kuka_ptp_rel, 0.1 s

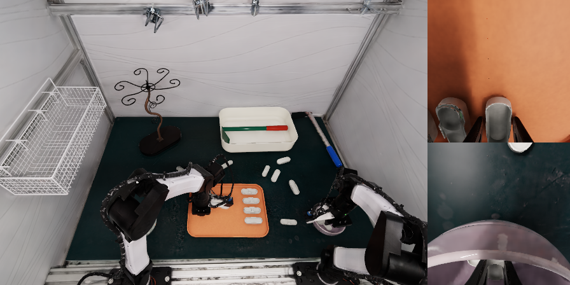R joints -18 74 37 -53 0 -114, 170 -362 36, 0 0 -100, 100 10 0, 18. L joints -41 104 62 -48 0 50, 231 106 19, 0 1 -100, -100 3 0, 34. Camera -142 77 865, 65 -3 -76, -3 -100 1

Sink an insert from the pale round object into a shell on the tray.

R: PTP_REL {A1 -0.03, A2 -0.36, A3 0.85, A4 -1.35, A5 0.03, A6 -0.05}
R: GRIP(12.6)
L: PTP_REL {A1 0.00, A2 -0.58, A3 0.72, A4 -1.24, A5 0.00, A6 0.00}
L: GRIP(38.1)
